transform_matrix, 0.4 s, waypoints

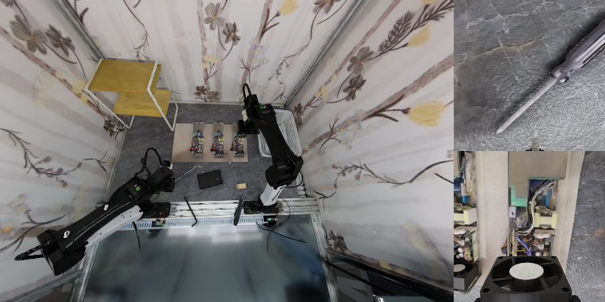R 393 -198 186, 19 9 -98, 7 -99 -8, 54. L 134 195 70, 28 -18 -94, -13 -98 15, 5. Camera -5 -37 856, 38 -9 -92, -2 -100 8
right matrix: 0.979 0.069 0.193 0.393 0.052 -0.994 0.092 -0.198 0.198 -0.080 -0.977 0.186; gripper: 0.054
left matrix: 0.950 -0.132 0.283 0.134 -0.082 -0.980 -0.181 0.195 0.301 0.149 -0.942 0.070; gripper: 0.005

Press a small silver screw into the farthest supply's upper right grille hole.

right matrix: 0.973 0.007 0.230 0.355 -0.023 -0.992 0.128 -0.071 0.229 -0.130 -0.965 0.185; gripper: 0.043
left matrix: 0.946 0.006 0.323 0.133 0.061 -0.985 -0.160 0.217 0.317 0.171 -0.933 0.072; gripper: 0.002
